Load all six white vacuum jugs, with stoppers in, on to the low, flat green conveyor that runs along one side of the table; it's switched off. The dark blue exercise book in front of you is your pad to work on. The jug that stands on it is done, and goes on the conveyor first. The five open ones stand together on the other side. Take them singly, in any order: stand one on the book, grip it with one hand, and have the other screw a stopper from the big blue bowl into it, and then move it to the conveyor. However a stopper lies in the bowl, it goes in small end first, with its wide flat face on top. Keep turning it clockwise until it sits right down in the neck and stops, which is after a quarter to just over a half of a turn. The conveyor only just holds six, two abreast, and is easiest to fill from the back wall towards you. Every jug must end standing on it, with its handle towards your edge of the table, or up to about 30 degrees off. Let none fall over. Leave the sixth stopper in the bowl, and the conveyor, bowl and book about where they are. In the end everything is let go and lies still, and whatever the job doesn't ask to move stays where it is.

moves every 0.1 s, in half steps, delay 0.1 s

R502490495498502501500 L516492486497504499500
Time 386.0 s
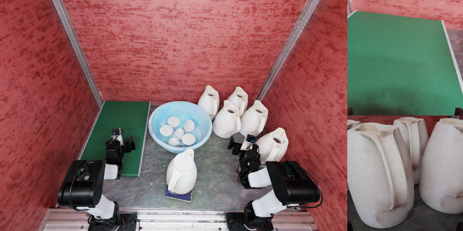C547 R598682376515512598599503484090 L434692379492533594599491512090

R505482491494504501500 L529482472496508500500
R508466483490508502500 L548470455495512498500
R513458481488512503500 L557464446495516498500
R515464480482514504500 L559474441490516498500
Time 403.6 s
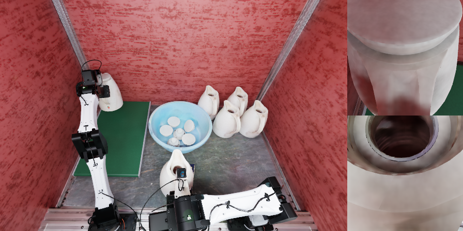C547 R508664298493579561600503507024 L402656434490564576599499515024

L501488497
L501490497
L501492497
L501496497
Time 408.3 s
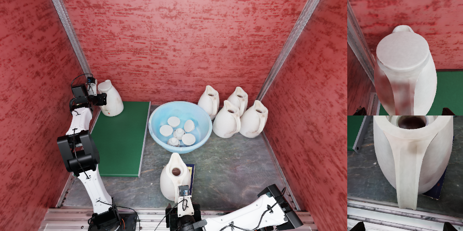C547 R509670287481568571598509518067 L397653427498540592600504501067

R496534491514496527500 L542588457468500486500
R495524494508498523500 L564594452460498485500
R497516497502500519500 L571600453456498485500
R504512498499500512500 L587610455451496483500
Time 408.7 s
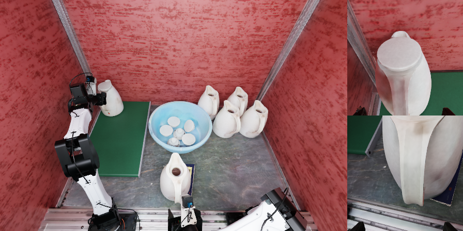C547 R508673286472559576596518522067 L402648423498540592600505500067

R508512499496500506500 L589622454445494480500
R510510498 L561636460448492482500
R512512497493500499500 L531638466451492483500
R514514498495502498500 L528636464451490484500
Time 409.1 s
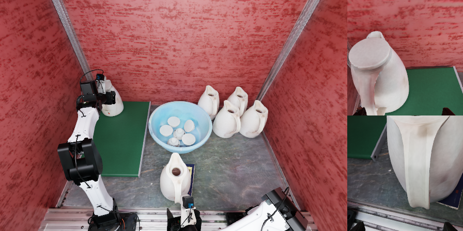C547 R507673286469557576595521523067 L415646421500544590600503498067

R514514498494502496500 L548634459447490484500
R514514498494500496500 L575630456445490485500
R510510498494500496500 L567624459450494485500
R507510497495500498500 L561620460450492487500
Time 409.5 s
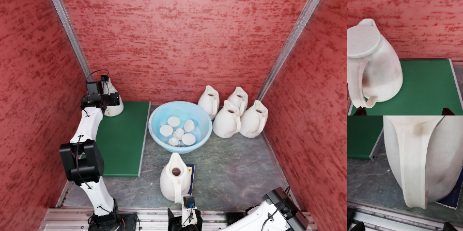C547 R508674287470557576595521522067 L424649419500551586600501499067

R502508495 L558622459450490487522
R500508496 L568622457447488489522
R501504497 L579616456449490488512
L588608457449492490500
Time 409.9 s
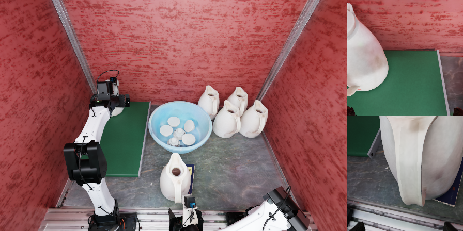C547 R509674286470559575595521522067 L434653416501559581600498501089

L580604458450490491500
L569604458451488493500
L572610459449488494500
L574622459446486496500
